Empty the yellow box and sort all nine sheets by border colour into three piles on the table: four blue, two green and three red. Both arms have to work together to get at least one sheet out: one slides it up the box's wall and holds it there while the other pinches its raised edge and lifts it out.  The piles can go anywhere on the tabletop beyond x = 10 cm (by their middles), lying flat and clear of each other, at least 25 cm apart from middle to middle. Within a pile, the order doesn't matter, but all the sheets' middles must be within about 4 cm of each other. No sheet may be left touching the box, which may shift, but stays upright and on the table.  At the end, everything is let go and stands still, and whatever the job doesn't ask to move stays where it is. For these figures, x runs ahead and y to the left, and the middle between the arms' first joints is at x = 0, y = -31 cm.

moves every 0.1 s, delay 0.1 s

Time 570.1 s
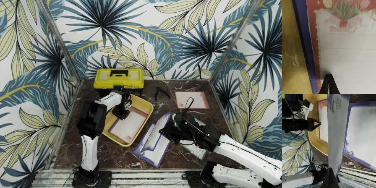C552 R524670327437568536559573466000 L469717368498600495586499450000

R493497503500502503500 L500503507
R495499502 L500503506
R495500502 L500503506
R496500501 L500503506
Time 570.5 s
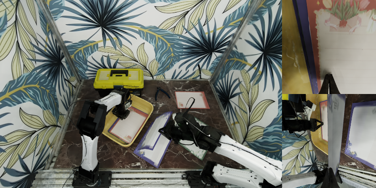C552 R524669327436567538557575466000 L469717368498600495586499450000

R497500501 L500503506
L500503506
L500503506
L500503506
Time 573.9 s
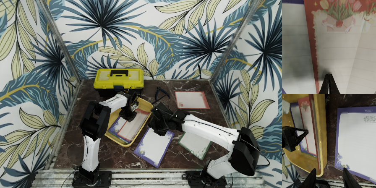C552 R513687341460589524575546453046 L483717364510599493586488450000

R480519521498499498500 L514507487494501496500
R485526515 L514507487494501496500
R489525511 L512507488494501496500
R490521510 L510507489495500497500
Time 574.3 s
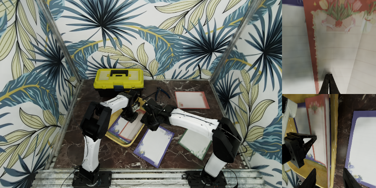C552 R506693348462590523576544453046 L486717362513599491585484450000

R495514506 L507507491495500498500
R499509503 L505507492496500498500
R502505500 L504507492496501499500
R503505499 L503507493496501499500
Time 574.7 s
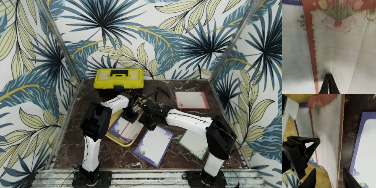C552 R503696350461589524576546453046 L488717361515598490585482450000

R504506499 L503507493496501499500
R504505498 L503507493496501499500
R504505498 L503507493497501499500
R503504498 L503507493497501500500
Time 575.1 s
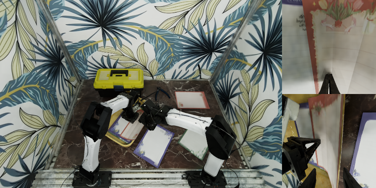C552 R503697351461589524576546453046 L488717361515598490585482451000

R502503498 L503507493497501500500
R502502498 L503506493497501500500
R501501498 L502506493497501500500
L502506493497501500500
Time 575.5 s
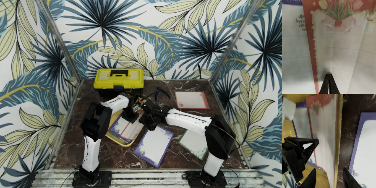C552 R504698350461589523576545453046 L488717361515598490585482451000

L502507493497501500500
L502507493497501500500
L502506493497501500500
R500499500500500500460 L502506494497501500500
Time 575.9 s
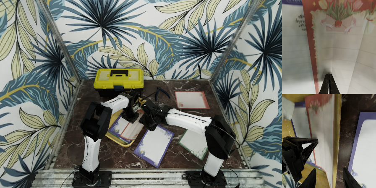C552 R504698350462590522577544453046 L488717361515598490585482451000

R500499500500500500460 L502507493497501500500
R500499500501500500474 L502507493497501500500
L502506494497501500500
L502506494497501500500
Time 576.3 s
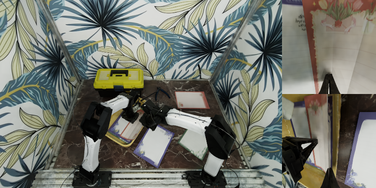C552 R504698350462590522577544453001 L488717361515598490585482451000

R499499501 L502506494497501500500
R499499501 L502506494497501500500
R499498501 L502507493497501500500
R499498501 L502506494497501500500
R499498501 L502506494497501500500
R499498502 L502506494497501500500
R499498502 L502506494497501500500
R500498502 L502506493497501500500
R500498502 L499493495497501501500
R500498502 L496479497498501502500
R502487500 L490471500500501505500
R505476498 L484463505503501507500
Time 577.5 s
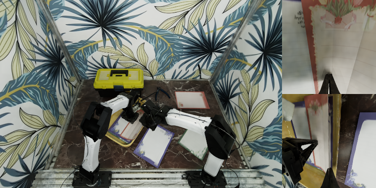C552 R504698350462590522577544454000 L487716360514598488585482451000

R513458492501503501500 L470467515507501509500
R518441490502506503500 L458472522509501510500
R527433489506516505500 L450481528510501509500
R535436489509525506500 L449490532510502509500
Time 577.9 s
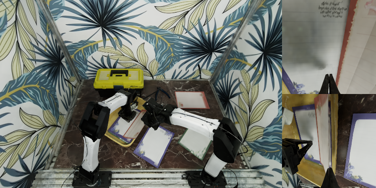C552 R508688348462589526574546451000 L479713362505599489587490451000

R545455501507526504500 L464497526509503506500
R553475512504524502500 L479504519507504503500
R558495529502521500500 L491509512505504501500
R561504539502518499500 L497511509504504500500
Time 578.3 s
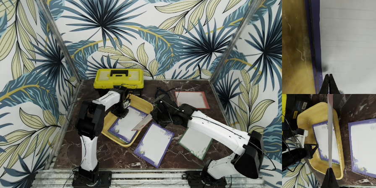C552 R520672350463582543557557441000 L467715368499600494588498452000

R558504542503515500500 L500510508503503500500
R553498544505512502500 L501508508503502500500
R549494544507509504500 L501503508503502500500
R546493544507508504500 L500503507
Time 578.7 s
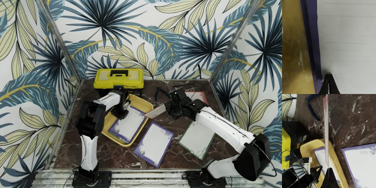C552 R542674364476582552542557430000 L467718368498600495587499450000

R545494544507507504500 L499503507
R543496545507506504500 L499503507
R543499547506506504500 L500503507
R542497549506507504500 L500503506
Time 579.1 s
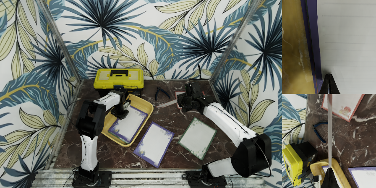C552 R561674378483578560529562427000 L467718368498600495587499450000

R542492552508507505500 L500503506
R542488554510507505500 L499503506
R544488555510507504500 L499503507
R544489554509507504500 L499503506
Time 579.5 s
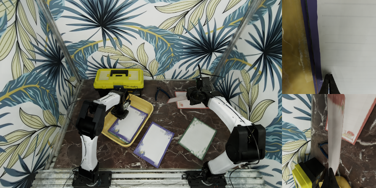C552 R579676392490576564517565426000 L467718368498600495587499450000

R543491553509508503500 L500503506
R541492549509508503500 L500503506
R535496543509509504500 L500503506
R530498538509510504500 L499503506
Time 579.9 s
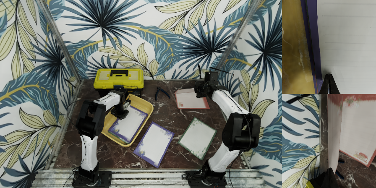C552 R595676407497572570506570429000 L467718368498600495587499450000

R517496527507507504500 L499503506
R507493518506503503500 L499503507
R502489512505501501500 L500503506
R502489510504500501500 L500503506
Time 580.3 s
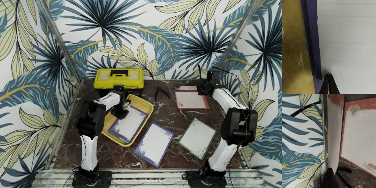C552 R600678412500569572499572431000 L467718368498600495587499450000

R502490509504500501500 L500503506
R501491508503500500500 L499503507
R501495506 L499503506
R501499504 L499503506
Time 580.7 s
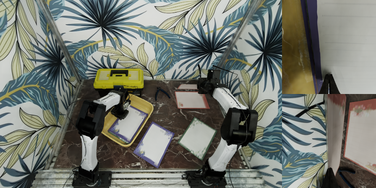C552 R600675414501567574499574433000 L467718368498600495587499450000

R500502502 L500503506
R500502500 L500503506
L500503506
L499503506
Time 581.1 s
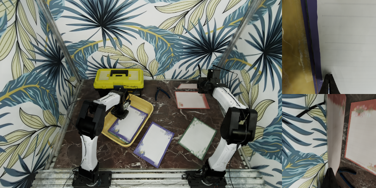C552 R601676415501567574498574433000 L467718368498600495587499450000

L499503506
R500511494 L502502505
R500522489 L506502503
R499532480497499501500 L507502502501502499500
R499532474493499501500 L508502500
R498528471490499500500 L510502499
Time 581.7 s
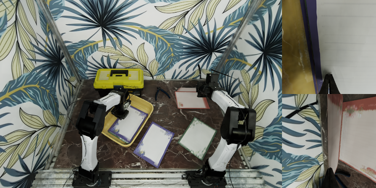C552 R601685411500570571498571430000 L467718368497600496586500450000

R498528468486499499500 L512502498500501497500
R498540460481499499500 L513502497500501496500
R498551454476499499500 L514502496499501495500
R499553456476499499500 L514503494498501495500
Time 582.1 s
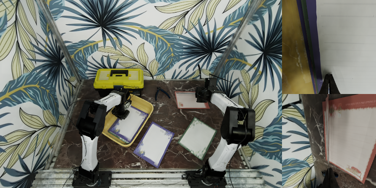C552 R601695404500578562497562422000 L468718368497600497586501449000

R500553461478499499500 L516503493498501494500
R501541470483499498526 L517503492497501494500
R501529476488499498526 L517504491497501493500
R501515482492499498538 L518504490496501493500
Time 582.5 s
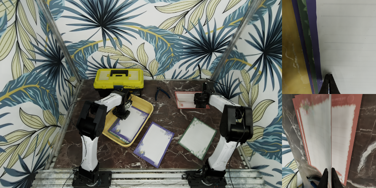C552 R600706397499587550497550413017 L470718368498600497586501449000

R501509485493499498521 L518504489496501493500
R501498483493499498511 L518504489496501493500
R502487482494500498500 L518505488495501493500
R498467485495493498500 L518505488495500493500
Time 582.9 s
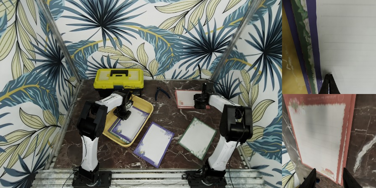C552 R600707396498588547497547412046 L472718367500600497586499449000

R494449489497487498500 L517505487495500493500
R478447483499482498500 L517505487495501493500
R461458472499479499500 L517506486494501493500
R443479456496477499500 L517506486494501494500
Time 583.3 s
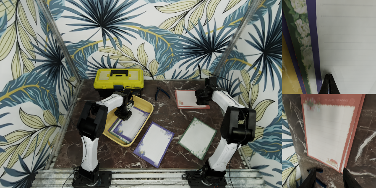C552 R599694396496588548506548413046 L474718366503600497586496449000

R430493451494476500500 L517506485494501494500
R428501448493476500500 L517506485494501494500
R432500450494478500500 L516505485494501494500
R436497451496479499500 L516506485494501494500
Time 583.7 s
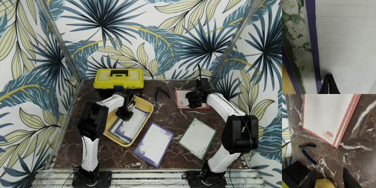C552 R577690386485588545527547416046 L476718365505600496586494449000

R437496452497480499500 L515506485494501494500
R438496452497480499500 L515506484494501494500
R440498453497481499500 L515505485494501494500
R442499453497482498500 L515506485494501495500
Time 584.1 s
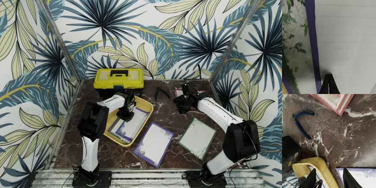C552 R554687375475588540546548425046 L479718364508600495586491450000

R443499452497482498500 L515506485494501495500
R445498453497483497500 L514506485494501495500
R446497455497483497500 L514506485494501495500
R447495458498484497500 L514506485494501495500
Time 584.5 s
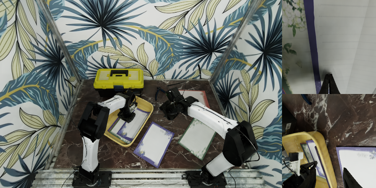C552 R531687362466588532562547437046 L481717362510599493585488450000

R445495462499484497500 L514506485494501495500
R453507468498487496500 L514506485494501496500
R461518474497489496500 L513506486494501496500
R476529486498494496500 L513506486494501496500
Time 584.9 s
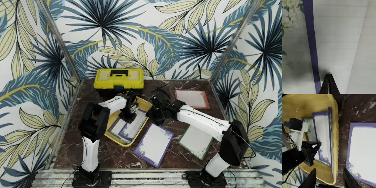C552 R511685351459588525573548451046 L484717361513599492585485450000

R483533496499498497500 L512506486494501496500
R489530502 L510506487495500496500
R493529502 L510506488495501497500
R498523498500501497500 L508506489495501498500
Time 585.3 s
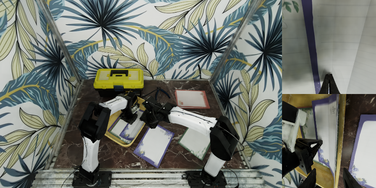C552 R504693351459588523575547454046 L486717359515598490585482450000

R501515496499501497500 L507506490496501498500
R503510493499500497500 L505506491496501499500
R505509493499500497500 L503506492496501499500
R505509492499500496500 L503506492496501499500
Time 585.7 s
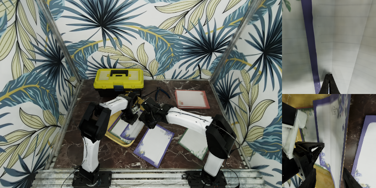C552 R503695352459588524575548454046 L487717358516598489584480450000

R506510492498500496500 L503506492496501499500
R506509492498500496500 L503506492496501499500
R505507494498500497500 L502505493496501499500
R505505496 L502506493496501500500
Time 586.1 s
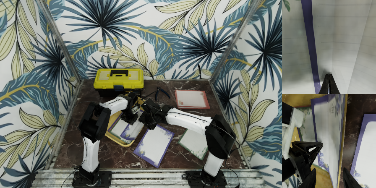C552 R503697351460589524576546454046 L487717358517598489584480450000

R503502498 L502505493497501500500
R502501498 L502505493497501500500
L502505493497501500500
L502505493496501500500
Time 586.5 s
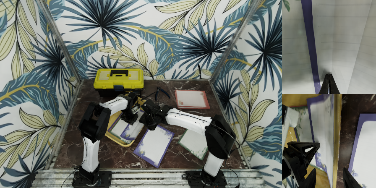C552 R504698351462590523576544453046 L487717358517598489584480450000

L502506493496501500500
L502505493497501500500
R499499500500500500460 L503505494497501499500
R499499500500500500460 L503505494497501499500
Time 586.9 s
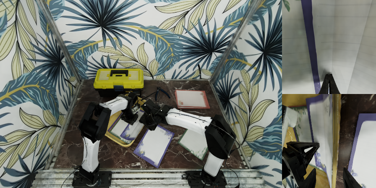C552 R504698350462590522576544453036 L487717358517598489584480450000

R499499501500500501474 L502505493497501500500
L502505493497501500500
L502506493497501500500
L502505493496501500500
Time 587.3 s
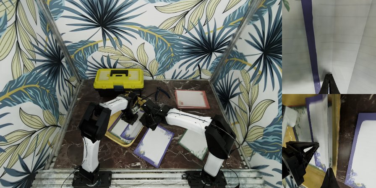C552 R504698350462590522577544453000 L487717358517598489584480450000

L502505493496501500500
L502505493497501500500
L502505494497501499500
L502505494497501499500
L502505493497501500500
L502505493497501500500
L502505493497501500500
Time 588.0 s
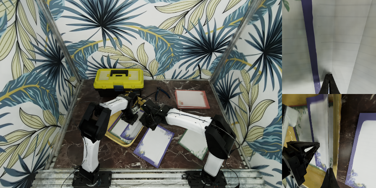C552 R504698350462590522576544453000 L487717358517598489584480450000

L499492495497501501500
L496479497498501502500
R503488497 L491471503500501505500
R506475495 L487463511503501508500
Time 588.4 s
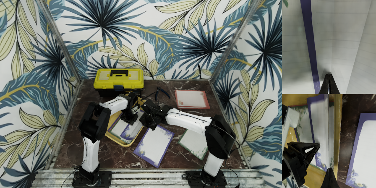C552 R504698350462590522576545453000 L487717357515598487585480451000

R514457491502500503500 L474467525507501510500
R520438488505500507500 L461475532509501511500
R528427482510500516500 L451490532508501512500
R535431475513500521500 L447501532507501512500
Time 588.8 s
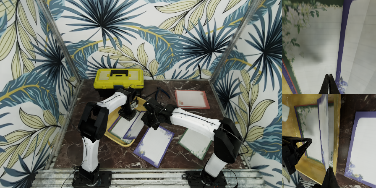C552 R507687348458587524574549454000 L480711363507599492586490450000

R538451463511499518500 L462509525505503508500
R531462459510499516500 L478514519504504504500
R521475460509499515500 L491514514504504502500
R517485461508499514500 L496513509504503501500
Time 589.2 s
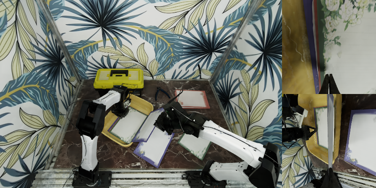C552 R520671336443575534563567461000 L468715369499600494587498451000

R509491476506500509500 L499510508503503500500
R503492493504501506500 L500507508503502500500
R498493504503502503500 L500504508503502500500
R499496505503502502500 L500504506
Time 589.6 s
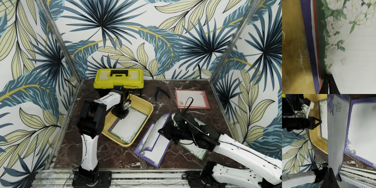C552 R523669327436568535558573465000 L467718369498600495586499450000

R499497504 L500503506
R500497504 L499503506
R500497503 L499503506
R500498502 L499503506
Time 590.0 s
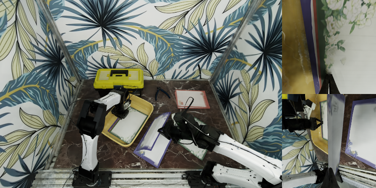C552 R523669328435567537557574465000 L467718369498600495586499450000

L499503506
L499503506
L499503506
L500503506
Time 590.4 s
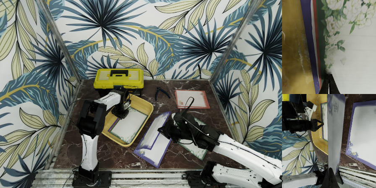C552 R523668328436566538556575465000 L467718369498600495586499450000

L500503506
L500503506
L499503506
R498513501 L502501504
R495526502 L505500503
R498534501 L507500503501501499500
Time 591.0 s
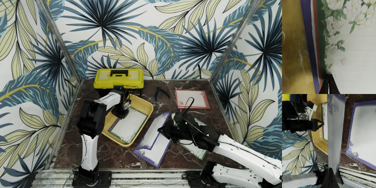C552 R523670328435566538556575465000 L467718369498600495586499450000

R499532501 L509501503
R505527499499500499500 L511501501
R511524496498500496500 L514501500500501497500
R518529491495499491500 L516502499500501496500
